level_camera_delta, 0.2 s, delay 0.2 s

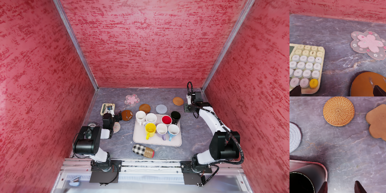R 336 770 525, -1 85 53, 100 0 2, 36. L -257 843 533, 1 37 93, 100 -9 2, 95. Camera 928, 0 76 64, 100 0 0

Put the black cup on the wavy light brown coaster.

R469507474488489499495 L500500500
